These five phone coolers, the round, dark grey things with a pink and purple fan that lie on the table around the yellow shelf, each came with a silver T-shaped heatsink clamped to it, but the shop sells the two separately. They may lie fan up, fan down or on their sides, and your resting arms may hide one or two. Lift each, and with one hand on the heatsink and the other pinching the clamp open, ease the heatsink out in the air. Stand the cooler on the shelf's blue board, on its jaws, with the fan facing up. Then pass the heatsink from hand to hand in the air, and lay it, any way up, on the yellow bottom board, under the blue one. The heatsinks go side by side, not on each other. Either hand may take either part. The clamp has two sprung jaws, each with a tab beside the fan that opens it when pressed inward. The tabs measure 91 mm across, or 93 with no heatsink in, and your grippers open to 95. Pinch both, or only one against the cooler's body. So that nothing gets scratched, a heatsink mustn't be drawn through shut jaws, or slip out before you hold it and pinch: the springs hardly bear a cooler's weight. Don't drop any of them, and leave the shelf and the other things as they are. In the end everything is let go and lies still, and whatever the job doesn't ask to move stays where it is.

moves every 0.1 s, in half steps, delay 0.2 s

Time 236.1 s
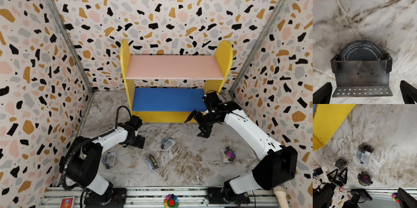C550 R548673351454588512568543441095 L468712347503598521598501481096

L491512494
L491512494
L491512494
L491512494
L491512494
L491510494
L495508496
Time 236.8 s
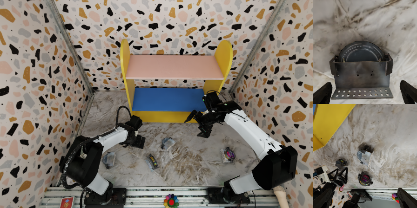C550 R548673351454588512568544441095 L468712347503598521598501481096

L497504500
hold
hold
hold
hold
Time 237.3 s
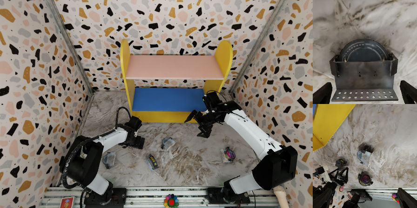C550 R548673351454588512568544441095 L467714347502598521598501481096

L499500498498500501473
L499500498498500501473
L499500498500500500485
L499500498500500500493
L499500498500500500493
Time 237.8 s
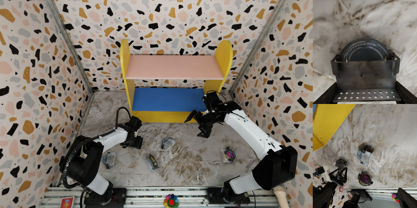C550 R548673351454588512568544441095 L467714347502598520598502481075

L500500500500500500494
R495498496497500502500 L500496500500500500504
R488496494494500505500 L500492500
R472492489484500509500 L500472500500500500490
R457490480475498514500 L499450498
R448492474469498516500 L504430499504504499504
R446494468465498517500 L512408506512508496500
R449492469467498515500 L528406514527516489500
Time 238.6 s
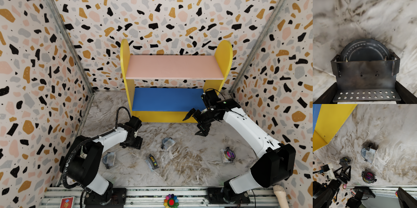C550 R544671352450586510566545440095 L466713345501598518598502481075

R448490472467498515500 L541414517536524488500
R448490472467498515500 L547428509542530486490
R447490470465498517500 L551440504543534487490
R447490467465498517500 L551446501545534486504
R447488467465496517500 L554442509548534484500
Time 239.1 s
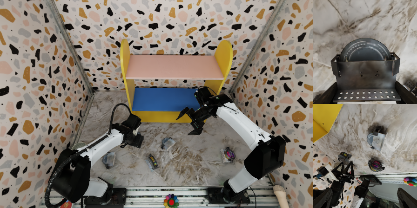C550 R535668350442582497562542434095 L470701345508595530596501471075

R446486468465496517500 L557436515551534481500
R447486470463496518500 L559430518554534479500
R447486470463498518500 L563426517556536478500
R447486467462498516500 L565422516556536478500
R446486468462498516500 L568420516556536478490
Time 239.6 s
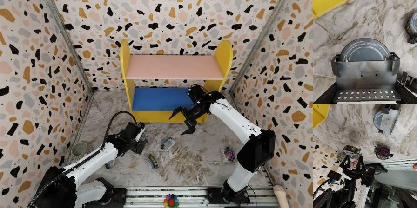C550 R525665348434574485559538429095 L477696341522586546587504452075

R446484468462496516500 L568416516557536476490
R449488473467496515500 L568412514558538474504
R452492476470498513500 L570410512558538474500
R466496478474498509500 L559414515549528475500
R470502480480498507500 L558414514546526475500
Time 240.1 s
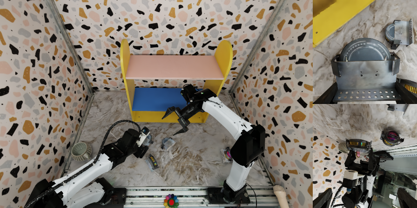C550 R515662346428564474557532424095 L484691339538573557576511436075

R473506485486498505500 L554416512543526474500
R475510484489498506500 L552418508543526474490
R477514483490498503500 L550418507541524474504
R481520482488498501500 L548418506539522475500
R486524478487498500500 L548418506539520475500
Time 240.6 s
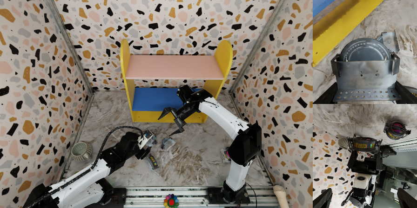C550 R510661345426561471556531423095 L489688338550562561566518427075

R487528477486498498500 L545418506538520474490
R489528476486498498500 L544420504536520475490
R489526476487496500500 L541420504535518476504
R493524478487496500500 L536422505532514476500
R497518480489498498500 L533424507527512477500
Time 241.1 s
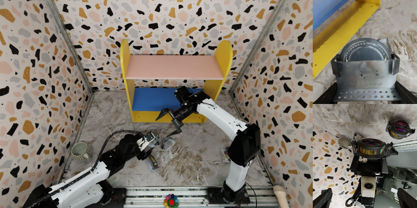C550 R507663344426560470556531423095 L493686337557554561560523423075

R498516481489498498500 L529428508524508479500
R498518481489498498500 L526428508523506480490
R500518480489496498500 L524430509521506479490
R500518480489496498500 L523432510521506479504
R499514483490498500500 L521436511520504480500
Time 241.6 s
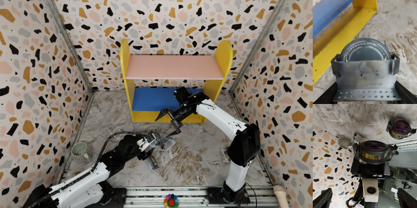C550 R507663344426560470555530422095 L494685337560551561557525422075

R500508487492498499500 L517446509516504485500
R500504493 L513460508512502489500
L509472506508502494490
L506480505506500495490
L504484505503500498504
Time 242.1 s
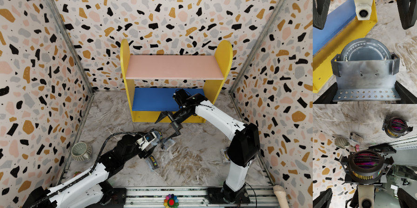C550 R507665341426559467557527422095 L496679338565543563557527423075

L502488503
L500492503
hold
R500496503
R500494503 L499504498498500501490
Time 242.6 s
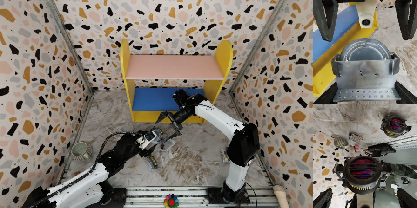C550 R507666341427559466557525422095 L497676338566540564558527423075

R500496503 L499504498
R500496503 L499504498498500501504
L497504500
L499504498
L499504498498500501490
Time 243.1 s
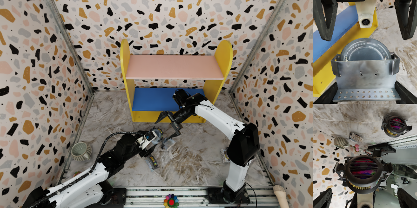C550 R507665341427559466557526422095 L497676338566540564558527423075

L499504498
L499504498498500501504
hold
hold
L500502500500500500490
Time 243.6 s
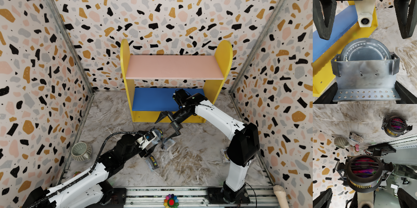C550 R507665341426559466557526422095 L497676338566540563558527423075

hold
L500500500500500500504
R497500500
R492500499497500500500
R487500500
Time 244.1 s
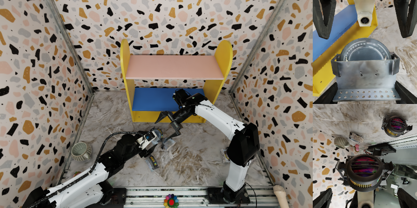C550 R507665341426559466557526422095 L497676338566540563557527423075

R484502499496500498500
R482512496 L500500500500500500490
R482520496 L500500500500500500504
R479526496
R479530496500502497500
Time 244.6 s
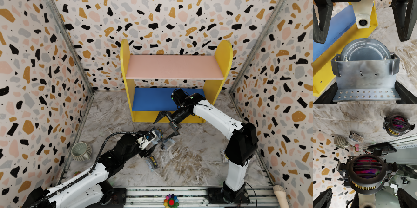C550 R505665341427559465557525422095 L497676338566540563557527423075

R485538497 L500500500500500500490
R492542499
R498544507 L500500500500500500504
R501544512
R504540512
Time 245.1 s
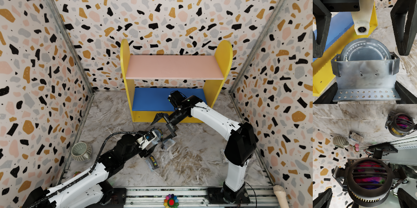C550 R501668340426558465558526422095 L497676338566540563557527423075

R507538512
R508536514502502496500 L500500500500500500490
R508536514
R508534507500500497500 L501500502500500500504
R507530502499502498500
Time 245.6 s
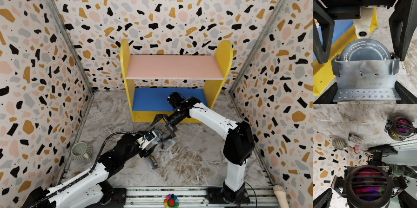C550 R501671341427558464558525422095 L497676338566541563557527423075

R507526502
R507522502 L501500502502500499490
R505514504
R505514504 L501500502502500499504
R505514504
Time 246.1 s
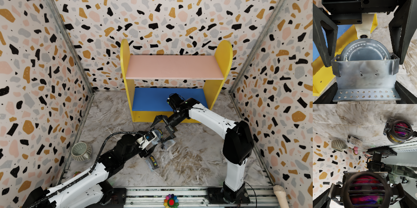C550 R501673341427558464558524422095 L497676338566541563557527423075

R505514504
R507510502 L500500500500500500490
R504506502 L500502500500500500504
hold
hold
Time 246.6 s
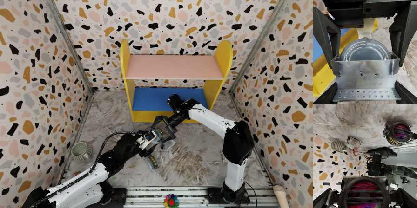C550 R502675341427558464558524422095 L497676338566540564558527423075

L499504498498500501490
L499504498
L499504498498500501504
L499504498
L499504498
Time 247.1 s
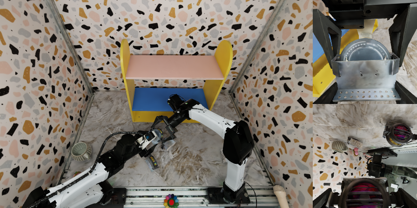C550 R502675341427558464557524422095 L497676338566540564558527423075

L499504498
L499504498498500501490
L499504498498500501504
L499504498
L499504498
L499504498498500501490
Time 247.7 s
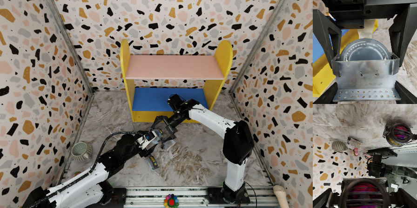C550 R502675341427558464557524422095 L497676338566540564558527423075

hold
L500504500498500501504
L500502500
hold
R502498499500498500484 L500500500500500500490
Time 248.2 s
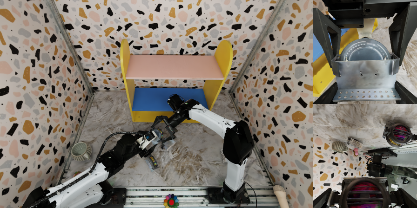C550 R502675341427559464557524422095 L497676338566540563558527423075

R502496499500500500484
R502496499500500500490 L500498500500500500504
R499494498501498502494 L500498500
R499494498501498502494 L500498500
R498494501501498502494
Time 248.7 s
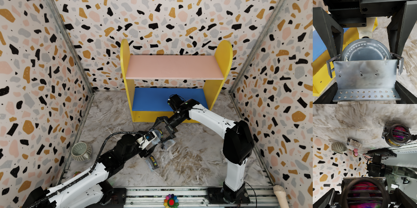C550 R502676341428559464557523421087 L497676338566541563557527423075

R497494502501500502504
R497494502 L500498500502500499490
R495494504 L500498500502500499504
R496494505 L501498502
R495494504 L500500500
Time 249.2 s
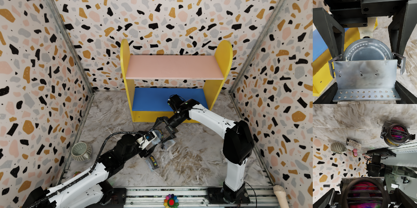C550 R502676341428559464558522421087 L497676338566541563557527423075

R496494505 L500498500500500500490
R497494502 L498500501
R498494504 L498500501500500500504
R497496502 L500500500
R497496502
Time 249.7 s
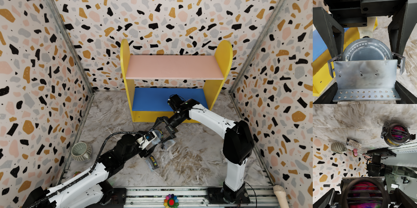C550 R502675341428559464558522421087 L497676338566541563557527423075

R498496501
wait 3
R503494500 L500500500500500500490
R506490501 L500500500500500500504
R512484503
R518478504
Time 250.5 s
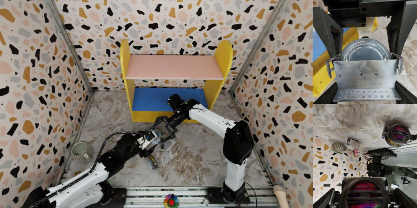C550 R502675341428559465557523421086 L497676338566540563557527423075

R525474503 L500502500500500500490
R531472501
R540470507 L500502500500500500504
R550468512
R551474511505494496500
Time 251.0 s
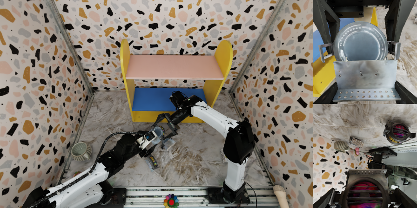C550 R505671344427560466557525422086 L497676338566540563557527423075

R550486507512490493500
R537502499523486487500 L500502500500500500490
R530514500534486482500 L500502500500500500504
R525514503544486479500
R523506507551486481500
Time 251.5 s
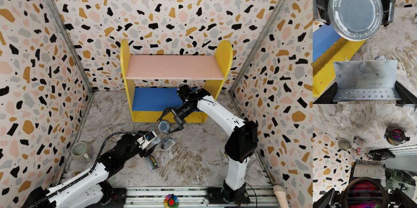C550 R512665348428563471559533426086 L497676338566540563557527423075

R517506509555484480500 L500502500500500500490
R514514512554484479500
R515522516553486477500 L499504498498500501504
R519528521552490476500 L499504498
R518528527555490476500 L499504498
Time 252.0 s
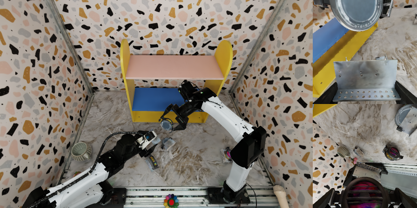C550 R514661350435575488567549445086 L497676338567539563557527423075

R517522529557492476500 L499504498
R515516533559492475500 L499504498
R515514539560494477500 L499504498
R516512543562494476500 L499504498498500501490
R515512546562496476500 L499504498498500501504
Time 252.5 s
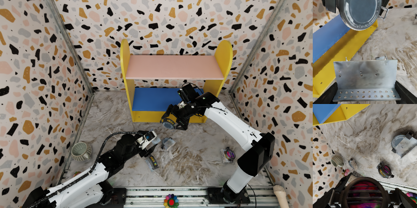C550 R517662352443582509576556466086 L497676338567539563557527423075

R515508549562498476500 L499504498
R512504552563500474500 L499504498
R512502556563502474500 L499504498498500501490
R513498560565504473500
R516494563566506475500 L500502500500498500504
